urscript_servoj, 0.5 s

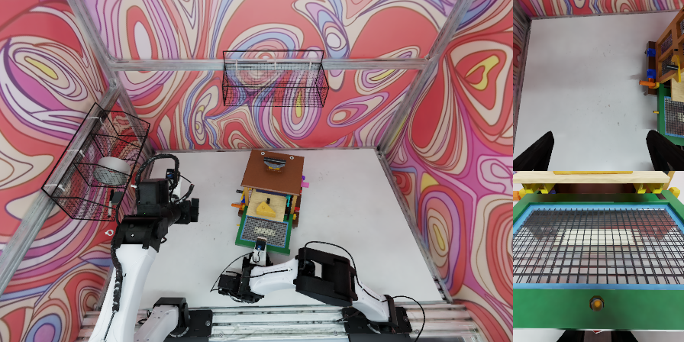R joints 80 132 79 -41 63 94, 223 45 22, 88 -20 -44, -22 -97 -1, 23. L joints -3 56 61 -51 1 2, 280 288 257, 69 -4 -72, -6 -100 0, 86. Camera -119 63 905, 63 -1 -77, -2 -100 -1
servoj([1.3885, 2.3026, 1.3858, -0.7129, 1.1054, 1.6354]) # right
rq_move(192) # right
servoj([-0.0456, 0.9755, 1.0624, -0.8862, 0.0119, 0.0329]) # left
rq_move(16) # left

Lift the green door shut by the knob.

servoj([1.3867, 2.1935, 1.4352, -0.8716, 1.0460, 1.6288]) # right
rq_move(203) # right
rq_move(13) # left
